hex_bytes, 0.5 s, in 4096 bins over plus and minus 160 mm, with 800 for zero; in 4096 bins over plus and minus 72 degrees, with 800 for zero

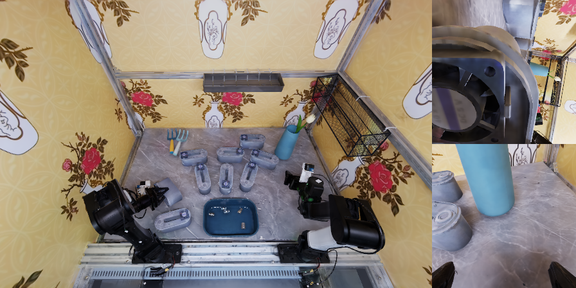R 398 806 473, 7 36 93, 99 12 -12, 92. L -255 817 389, 76 26 60, 12 -96 26, 23. Camera 886, -1 76 64, 100 1 0

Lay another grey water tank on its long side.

8008008008008008000007A569F8377DB7FF7C1FFF
